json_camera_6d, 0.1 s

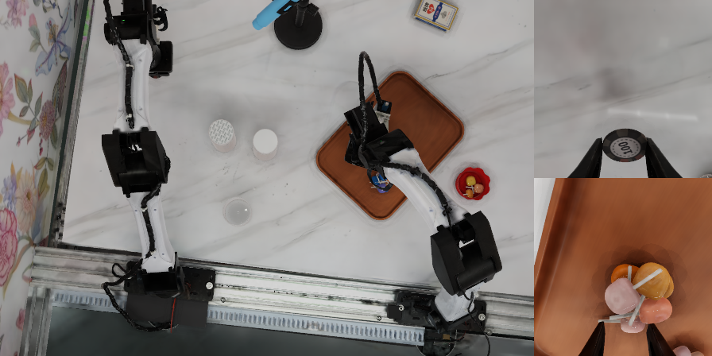R 222 -57 1321, 0 -3 100, 96 27 1, 37. L -251 -247 1303, -1 9 100, 100 -1 1, 39. Camera 1333, 1 -9 -100
{"right": {"position": [0.222, -0.057, 1.321], "rotation": [0.273, -0.961, -0.035, 0.962, 0.273, 0.006], "gripper": 0.037}, "left": {"position": [-0.251, -0.247, 1.303], "rotation": [-0.009, -0.996, 0.090, 1.000, -0.008, 0.010], "gripper": 0.039}}

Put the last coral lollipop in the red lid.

{"right": {"position": [0.223, -0.058, 1.329], "rotation": [0.272, -0.961, -0.048, 0.962, 0.272, -0.007], "gripper": 0.037}, "left": {"position": [-0.251, -0.247, 1.304], "rotation": [-0.009, -0.996, 0.091, 1.000, -0.008, 0.010], "gripper": 0.031}}
